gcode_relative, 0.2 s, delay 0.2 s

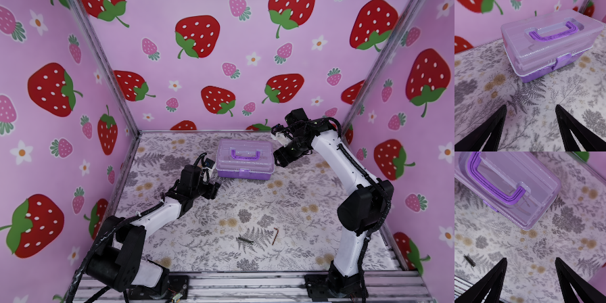R 407 -161 199, 28 16 -95, 55 -84 2, 74. L 364 133 113, 70 -41 -59, -52 -86 -2, 75. Camera -117 65 880, 64 0 -77, -1 -100 -1

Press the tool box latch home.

T1 G91 G1 X-0.1 Y0.4 Z-0.7 A0.0 B0.0 C0.0 S74.8
T2 G91 G1 X0.3 Y0.8 Z0.3 A0.0 B0.0 C0.0 S74.9
